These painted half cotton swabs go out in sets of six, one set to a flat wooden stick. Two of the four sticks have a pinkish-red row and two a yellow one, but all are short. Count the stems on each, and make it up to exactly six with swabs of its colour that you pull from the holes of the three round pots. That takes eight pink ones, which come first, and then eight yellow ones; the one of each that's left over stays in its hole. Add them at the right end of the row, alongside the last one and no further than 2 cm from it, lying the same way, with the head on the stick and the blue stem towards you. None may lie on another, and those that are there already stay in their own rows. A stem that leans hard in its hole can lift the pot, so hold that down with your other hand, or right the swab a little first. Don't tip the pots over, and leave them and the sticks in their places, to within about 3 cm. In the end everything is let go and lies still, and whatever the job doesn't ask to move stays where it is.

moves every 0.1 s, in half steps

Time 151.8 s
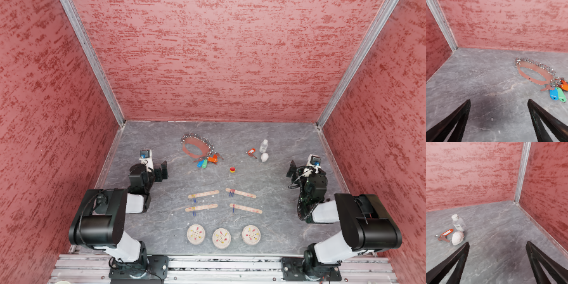C550 R602688376522520596597502477092 L438695382502536593600493500092

R491500497496496501460
R483502494491492503460
R461498485484488503460
R440492478480484504460
R424496469477484505468
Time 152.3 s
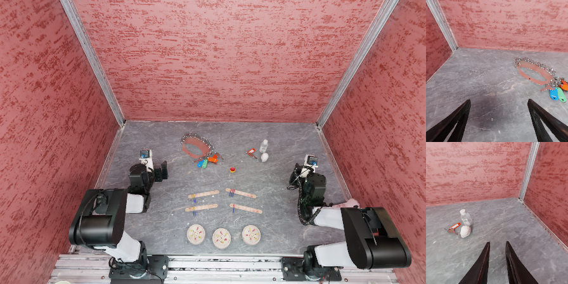C550 R596687373515526595599501484019 L438695382502536593600493500092

R421506464475488506488
R430512462473494504500
R435512460474496502500
R440506457476500503500
R443502456479500501500
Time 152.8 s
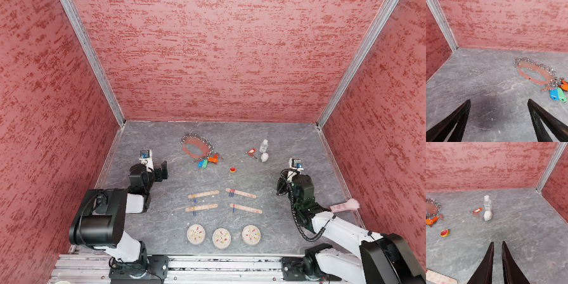C550 R578688365502540592600502497013 L438695382502536593600493500092

R444500452479502501500
R447502451479502499500
R449500450481502500500
R452498448481504500500
R452496446482504498500
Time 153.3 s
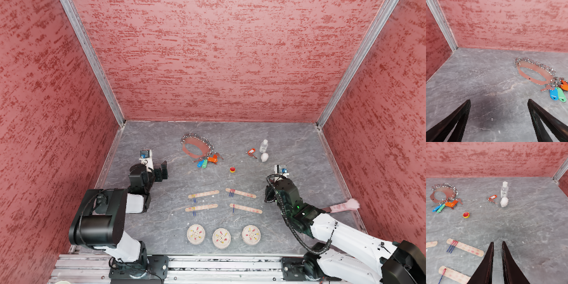C550 R562689355495552585600502505013 L438695382502536593600493500092

R452494446484504499500
R456496443484504499500
R458498442482504496500
R460500443482504496500
R462500441483504494500
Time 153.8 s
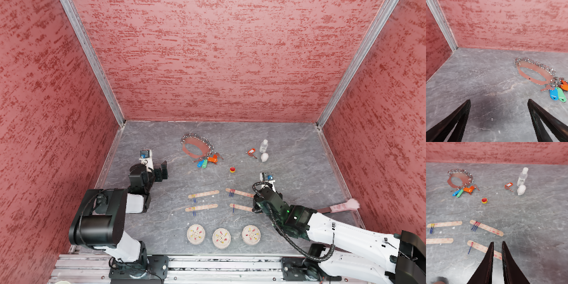C550 R548689343488562578599503513013 L438695382502536593600493500092

R463502439483504494500
R465500440485504493500
R465500440485504493500
R466500438485504493500
R468500439486502491500
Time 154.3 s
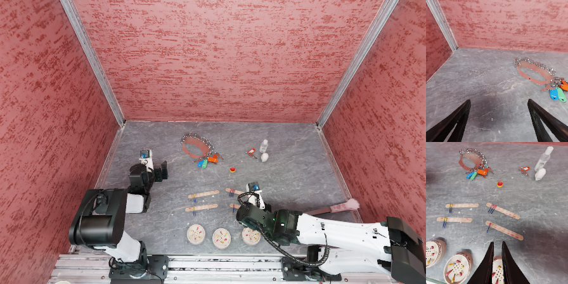C550 R535690329484571568598503520013 L438695382502536593600493500092

R468500437486500491500
R470500437486500491500
R476500444486500491500
R481500449484500491500
R487502456484498491500
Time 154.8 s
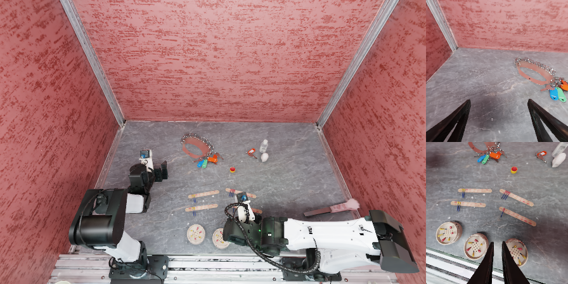C550 R526691317483578560597503524013 L438695382502536593600493500092

R490502461486496491500
R494504466489496490500
R497502472489496490500
R497500476489496490500
R499498479490496491500
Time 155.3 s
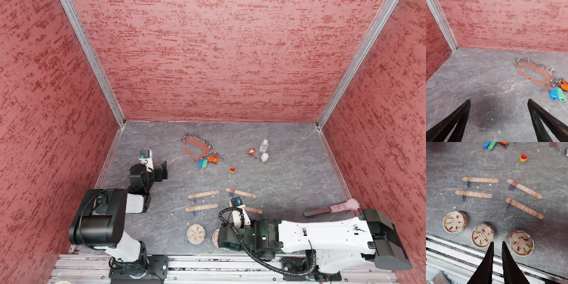C550 R523691312482583553596503528013 L438695382502536593600493500092

R498500480490494491500
R500500481490494491500
R501500484489492488500
R499498483487492487500
R502498488491492489500
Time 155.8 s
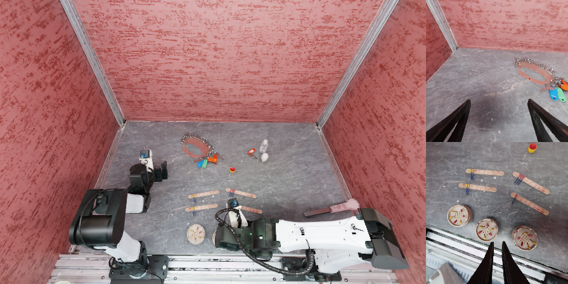C550 R521692308482587546595504531013 L438695382502536593600493500092

R509500492495494490500
R513500498497496491500
R513500500499498491500
R513498500501498492500
R513498500501498492500
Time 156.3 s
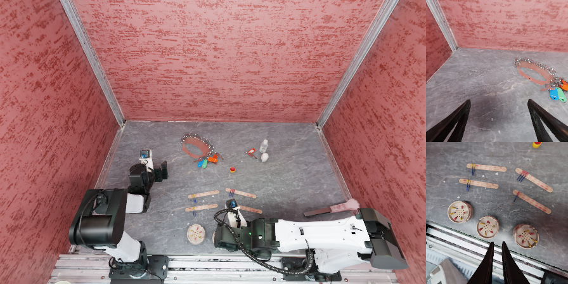C550 R520692307482588544594503533013 L438695382502536593600493500092

R510496501503500492500
R506496502
R501496503
R503500505
R503500505
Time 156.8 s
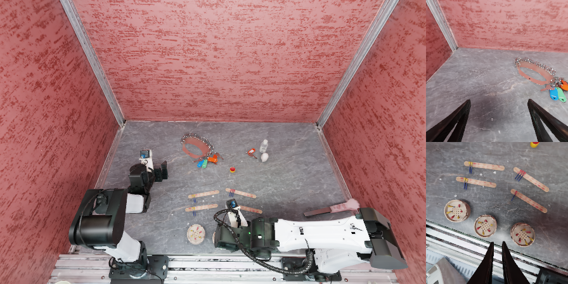C550 R522692307484589544594500533013 L438695382502536593600493500092

hold
hold
hold
hold
hold
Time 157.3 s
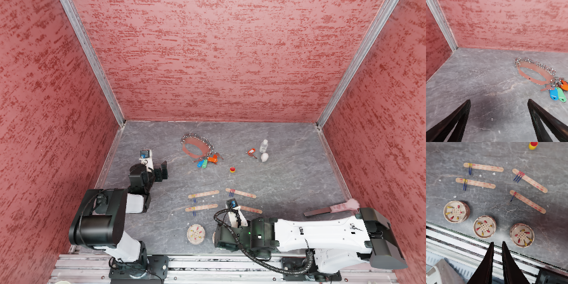C550 R522691308485588545594499533013 L438695382502536593600493500092

hold
hold
R491502503498490499500
R481504506497480497500
R468508508496466492500
R454510510492456491500
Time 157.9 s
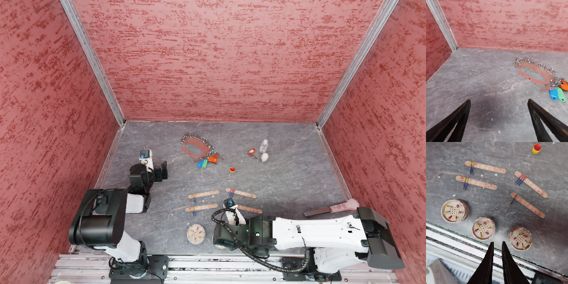C550 R521692310485589544591495541013 L438695382502536593600493500092

R446512510490448491500
R443514507490442491500
R444520503492446493500
R447522501491452495500
R459516497492464499500
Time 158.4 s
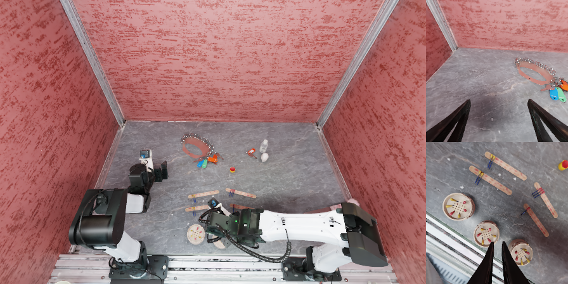C550 R514697313483591537576488564013 L438695382502536593600493500092

R470516496495476503500
R477516492496486507500
R481522494494492506500
R488528492494494504500
R493528489493494502500
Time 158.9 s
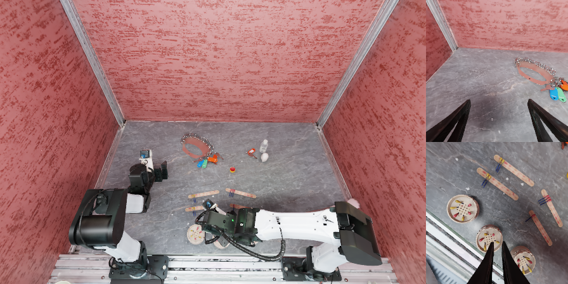C550 R511698313480591536572489568013 L438695382502536593600493500092

R497528491493496502500
R495528490492496504500
R497532489492496504500
R497530489493496502500
R497522491493496502500
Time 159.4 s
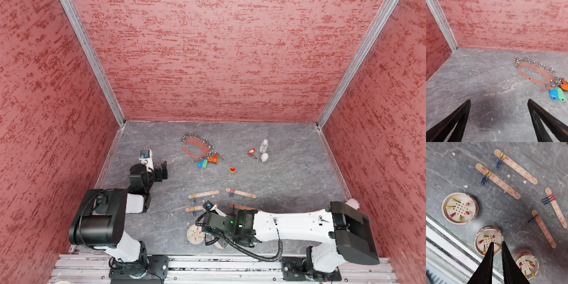C550 R511701313480591536572488568013 L438695382502536593600493500092

R497516491492496504500
R497514491492496504500
R499514489493496502500
R499512489493496502500
R501510492495496503500
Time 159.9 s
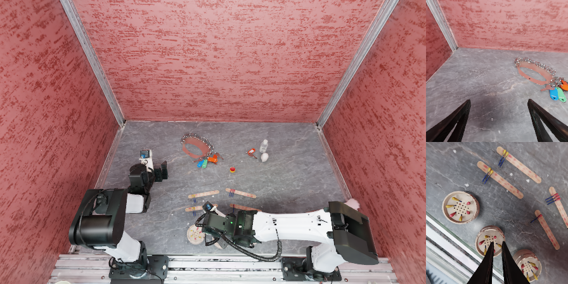C550 R510703313480592534571490569013 L438695382502536593600493500092

R499506496
hold
R496496501
R497496501
R500496500
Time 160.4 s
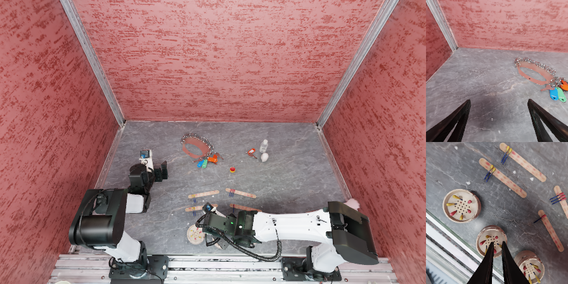C550 R510704312478592533571492570013 L438695382502536593600493500092

hold
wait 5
R500504500
R500514500
R500524500
R500526500
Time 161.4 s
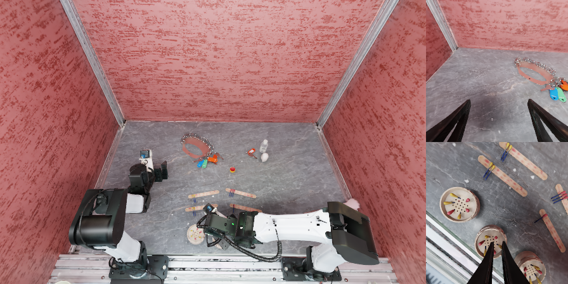C550 R511705312478592533571492570013 L438695382502536593600493500092

R496522501
R496522501
R494524500
R496530501
R497532501
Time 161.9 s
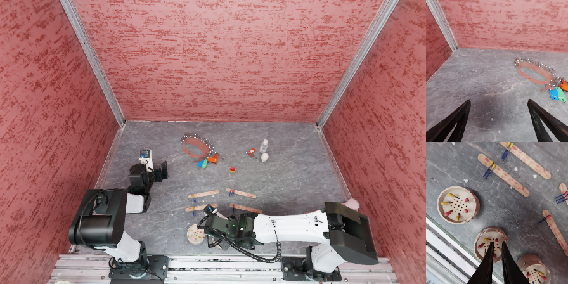C550 R511708312477591533571493570013 L438695382502536593600493500092

R498534499
R498528499
R498522499
R497518501
R500518500
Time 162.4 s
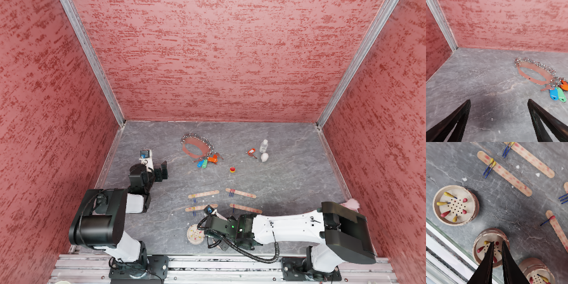C550 R510709312476591533571493570013 L438695382502536593600493500092

R500518500
R503518499
R503514499
R500508500
hold
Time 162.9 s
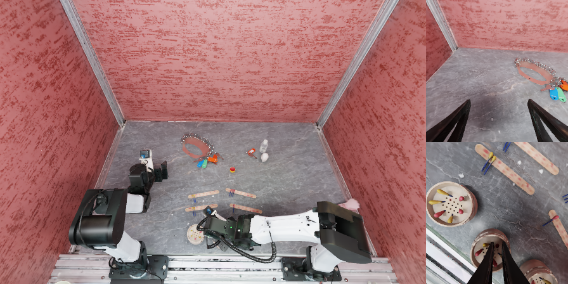C550 R511711312478592533571492570013 L438695382502536593600493500092

hold
hold
hold
hold
R499498502500502500487
R499498502500502500487
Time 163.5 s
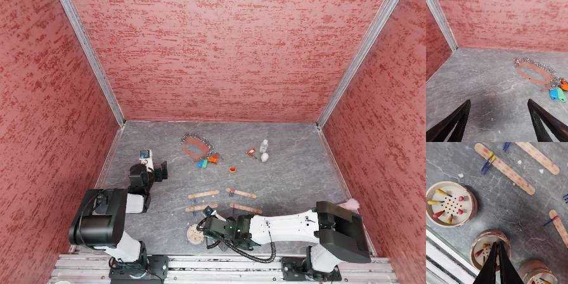C550 R511712312478592533571492570004 L438695382502536593600493500092

hold
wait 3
R496486501511502512496
R491472501521502526496
R491470503528502537496
R491468503531502542496
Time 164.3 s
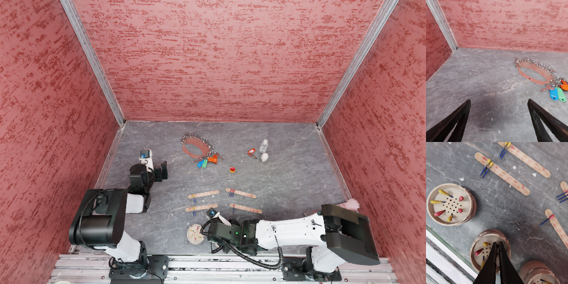C550 R512711312473588539572491569004 L438695382502536593600493500092

R482462509523502533496
R476456509517500525496
R472448514511500518496
R475446513508498515496
R473442512504498514496
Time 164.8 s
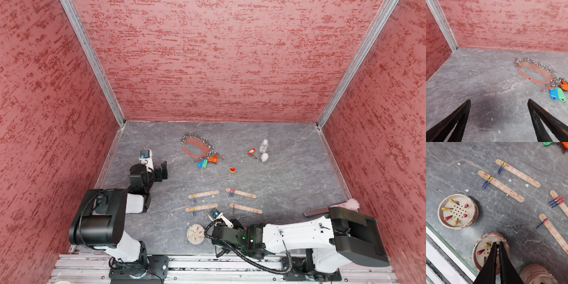C550 R510708313465581547573493568004 L438695382502536593600493500092

R475442513503498511496
R479436512499500508496
R485432512494504504496
R496440513485514495496
R508450515477524486496
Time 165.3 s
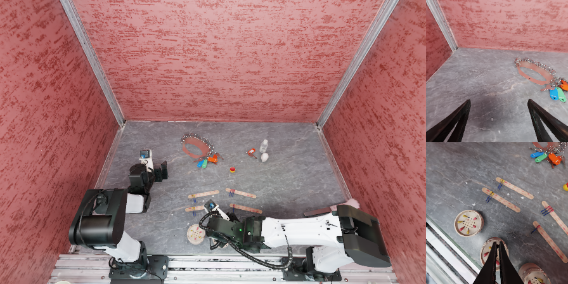C550 R506699316464580548576495565004 L438695382502536593600493500092

R527468520469530479496
R546492521463534473496
R563506521458534474496
R563508519458534475496
R558506515456532479496
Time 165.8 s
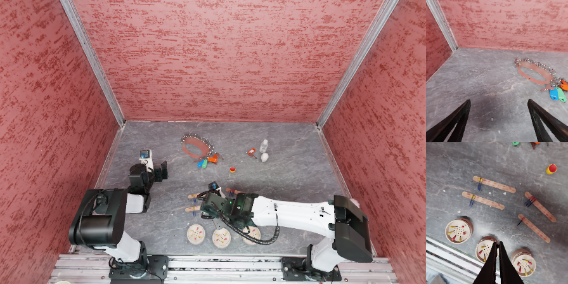C550 R511694325486592538589496545004 L438695382502536593600493500092

R553506513455532483496
R551508512454532485496
R551508512454532487496
R547510511453532491496
R546510509452532493496
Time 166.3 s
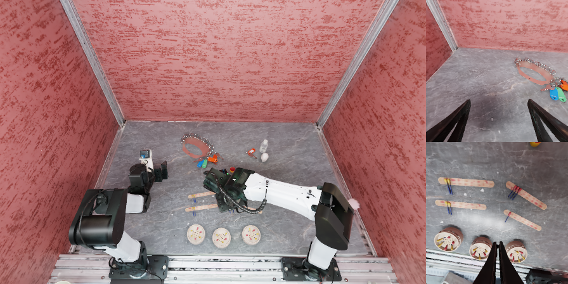C550 R519695333499599517597497523004 L438695382502536593600493500092

R544512506451532494496
R542512506453532497496
R539514502452532499496
R537516502451532501496
R530520499450532505496
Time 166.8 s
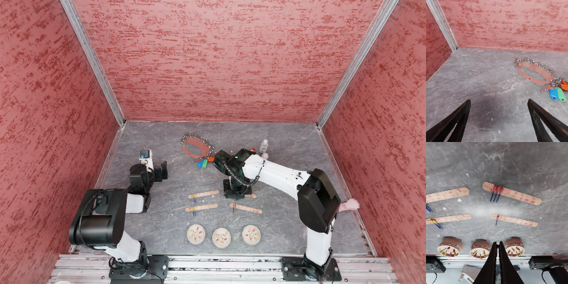C550 R527700341502600493600498501004 L438695382502536593600493500092

R525526495449532506496
R516536489455528508496
R506540481461522508496
R499528477470514507496
R496526473479508506496
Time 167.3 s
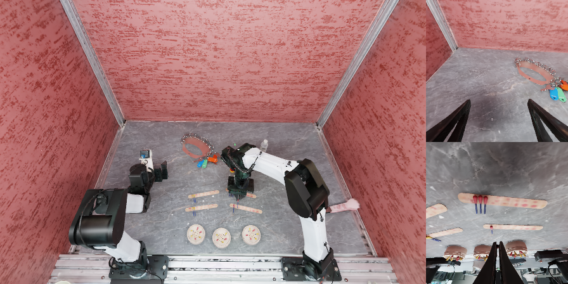C550 R530708343498597475599498486004 L438695382502536593600493500092

R497524476485504506496
R499526477488502504496
R501522477487502502496
R501522479487502502496
R502520480489502503496
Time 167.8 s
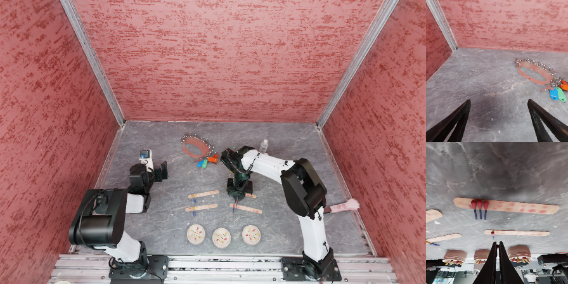C550 R529712343497597474599499485004 L438695382502536593600493500092

R503522478489502503496
R504518476487502502496
R503518478487500502496
R503518478489500503496
R503514478489500503496
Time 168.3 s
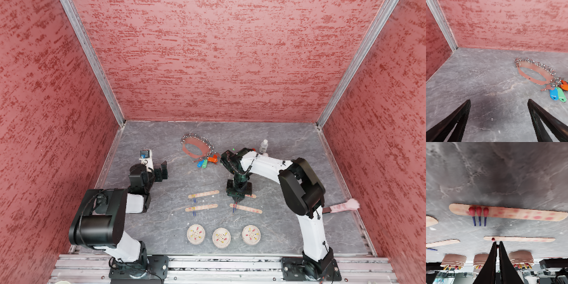C550 R529715343496597474599500485004 L438695382502536593600493500092

R506510477487500500496
R503506478487500500496
R506504477487500500496
R503502478489500503496
R503500478489500503496
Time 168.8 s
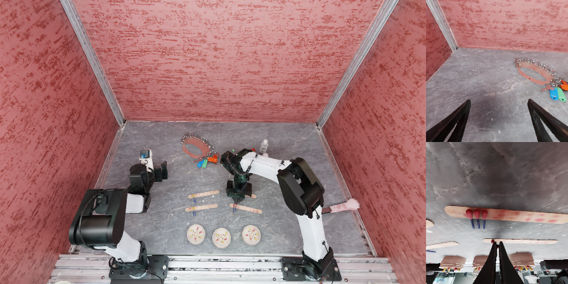C550 R529716343496596473599500485004 L438695382502536593600493500092

R505500478489500501496
R506498483492500499496
R506498487494500500496
R505498491
R504498495
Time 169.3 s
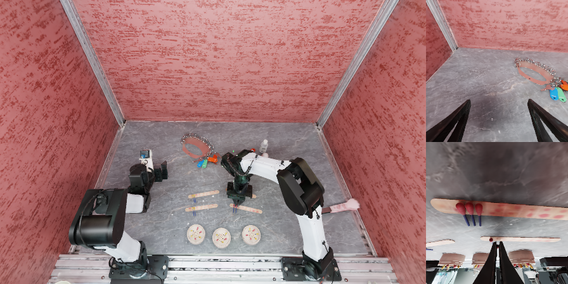C550 R529716340495595469599500484004 L438695382502536593600493500092

hold
hold
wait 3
R500498500500500500514
R500498500500500500505
hold
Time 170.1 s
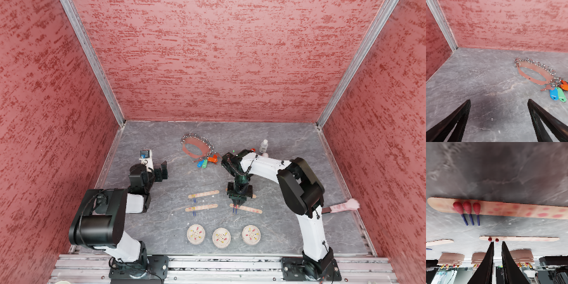C550 R530716340496595469599500484010 L438695382502536593600493500092

R499500502
R496476507506500502500
R492454512509500505500
R492444510514486502500
R491438510518474502500
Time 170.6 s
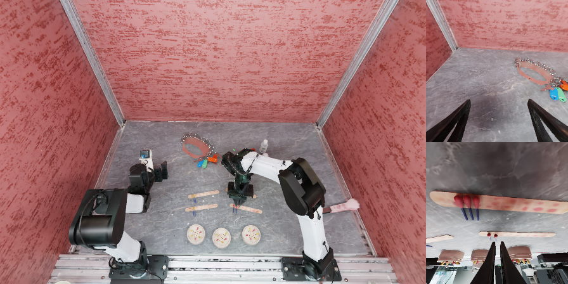C550 R530713340496595469599499486008 L438695382502536593600493500092

R495444503521460501505
R503454492522450497505
R502460486522444497500
R504464487524444497500
R506466489525444500500
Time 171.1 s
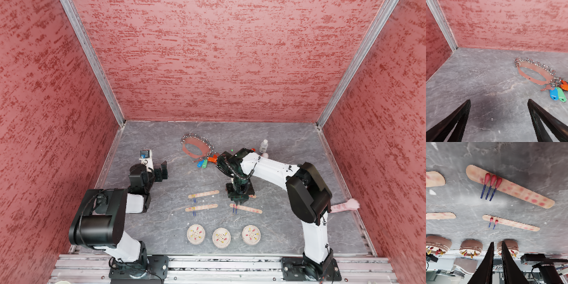C550 R530706338504598478599499515012 L438695382502536593600493500092

R505468491527444502500
R501470492528442505500
R496472492529442507500
R494474494529442507500
R491474495528442509500
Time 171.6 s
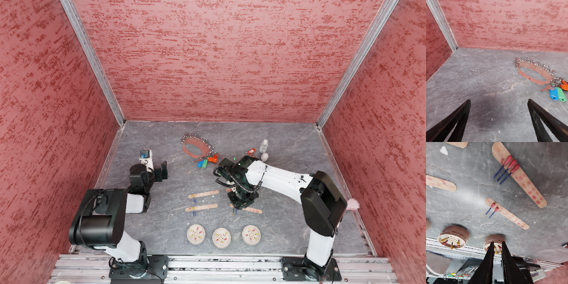C550 R533702332508599491588498547012 L438695382502536593600493500092

R491476497528442511500
R489476494527442513500
R489476494527442515500
R487478494527442515500
R484478492525444519500
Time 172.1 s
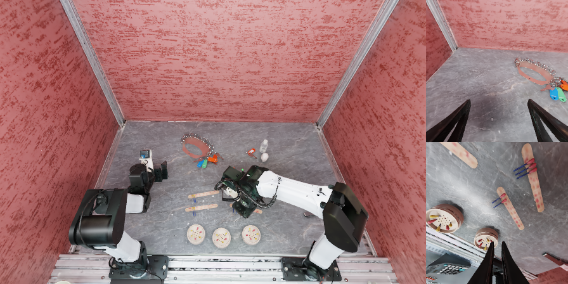C550 R535699327504600501568497574012 L438695382502536593600493500092

R482480492523444518500
R478480489522442522500
R477480486520442523500
R478482484519442525500
R475480486517442525500
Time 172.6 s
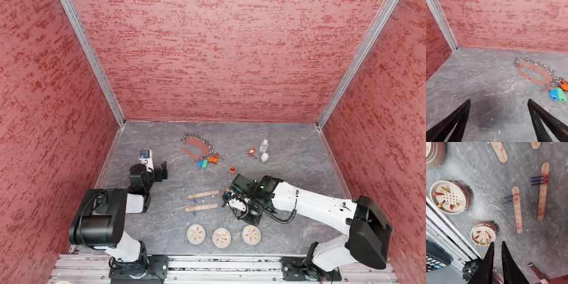C550 R537698322493599508540495591012 L438695382502536593600493500092

R474482483517442527500
R472482482514440528500
R477484482514442528500
R476482484511442529500
R476482484511444529500
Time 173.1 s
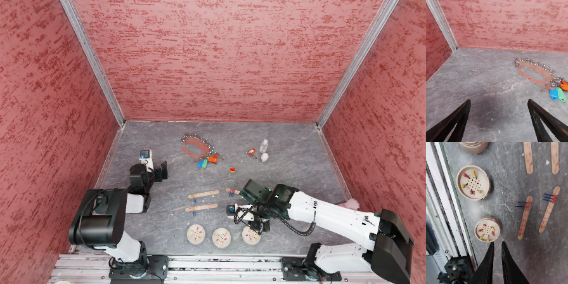C550 R538696316480598506508495600012 L438695382502536593600493500092

R474484483509442530500
R475486481507444530500
R475486479507442530500
R476490477505448529500
R476494477506454527500
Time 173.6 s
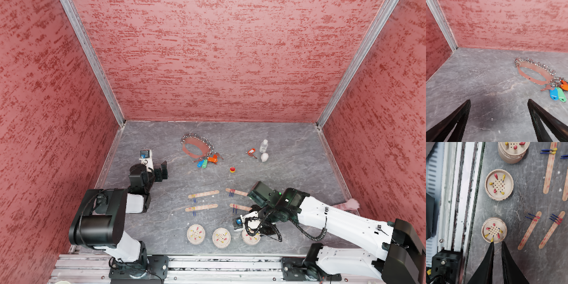C550 R538696311470595498479495598012 L438695382502536593600493500092

R475504487504468520500
R474512496503480516500
R473514506504490514500
R474516508503496511500
R476512509503498511500
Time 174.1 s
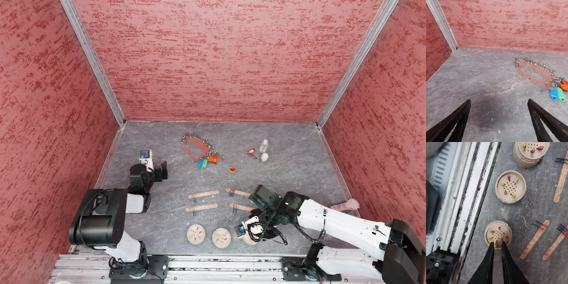C550 R538700308467594493467495594012 L438695382502536593600493500092

R475510511504498512500
R475510511504498512500
R475512511503500509500
R475508511503500509500
R475502511503500509500
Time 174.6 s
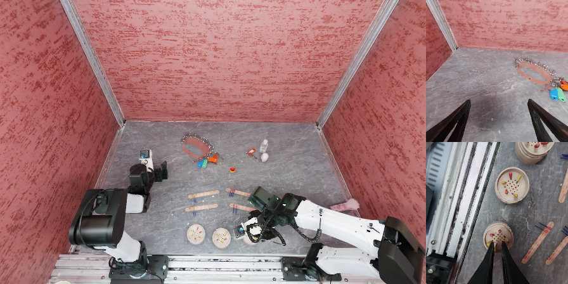C550 R538703308467594493467495594012 L438695382502536593600493500092

R476498509504500512500
R478496510503500511500
R479496508503500509500
R479494508503500509500
R481496506503500509500
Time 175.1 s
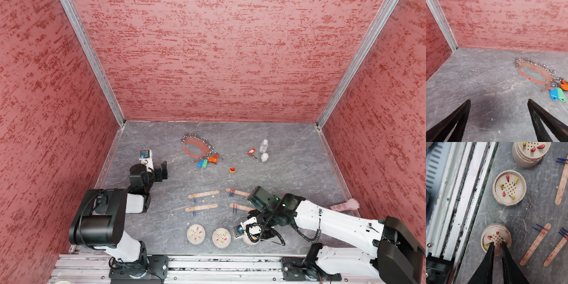C550 R536703309464593494467493594012 L438695382502536593600493500092

R488496504502500507500
R493500502
hold
hold
hold
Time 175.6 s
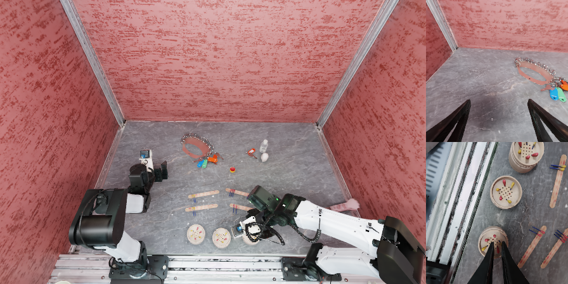C550 R535703310462592495467491594012 L438695382502536593600493500092

hold
R503510497
R501518496
R501526496
R498526499
R496518501
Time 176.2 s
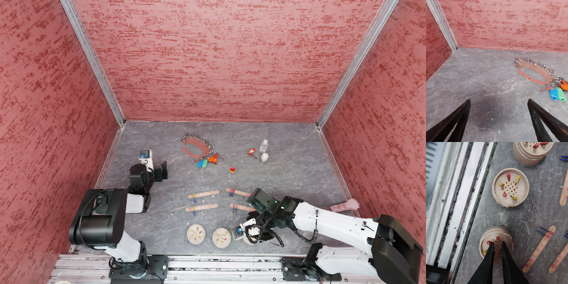C550 R536707309463593494468493594012 L438695382502536593600493500092

R493512502
R492512504
R495514503
R496512501
R496510501
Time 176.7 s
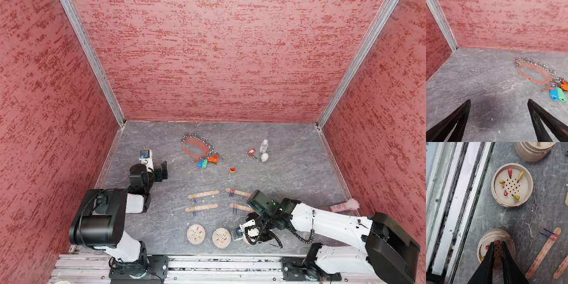C550 R536710309462592494468493594012 L438695382502536593600493500092

R496512501
R497510501
R498506499
R496500501
R496500501
